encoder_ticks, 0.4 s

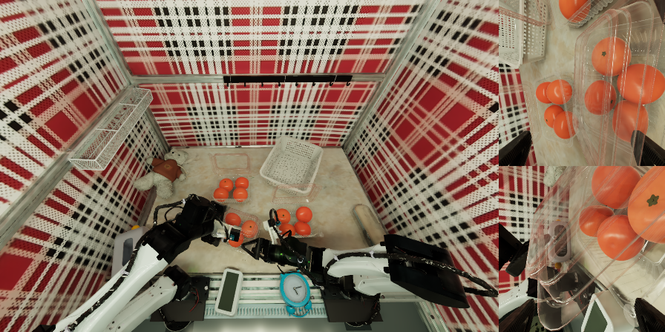R joints 70 82 19 43 -4 79, 114 52 112, 25 90 -36, 8 -39 -92, 94. L joints -33 47 39 -40 7 76, 199 149 172, 48 -47 -74, -75 21 -63, 94. Camera -51 54 796, 64 0 -77, -1 -100 0
2847,2981,2260,2534,2006,2942,94,1672,2580,2497,1591,2131,2915,94

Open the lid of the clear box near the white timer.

2837,2996,2246,2569,2000,2940,94,1711,2708,2653,1544,2168,2952,94
